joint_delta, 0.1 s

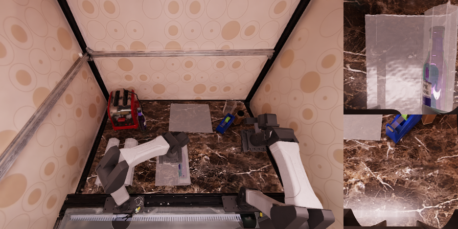R joints -6 64 71 -73 -3 -6, 200 -322 200, 41 0 -91, 0 -100 0, 50. L joints -53 96 72 -58 -12 -53, 185 65 79, 25 3 -97, 3 -100 -2, 71. Camera -125 62 876, 64 -1 -77, -1 -100 0

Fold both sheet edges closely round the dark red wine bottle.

R500500500500500500499 L544438396562517553501
